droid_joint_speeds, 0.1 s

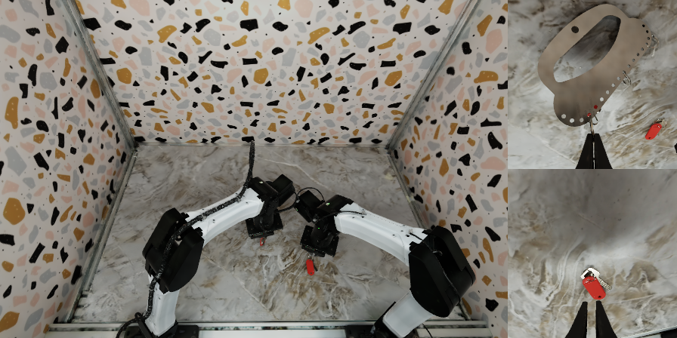R joints 36 95 65 -60 0 60, 226 -136 62, -1 -1 -100, -39 -92 1, 9. L joints -47 112 92 -65 0 -57, 273 20 95, 6 -8 -99, 19 -98 9, 2. Camera -115 75 875, 64 -2 -77, -1 -100 2

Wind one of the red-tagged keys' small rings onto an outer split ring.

[0.00, 0.00, 0.00, 0.00, 0.00, 0.00, 0.92, 0.09, -0.10, -0.28, 0.12, 0.01, -0.03, 1.00]
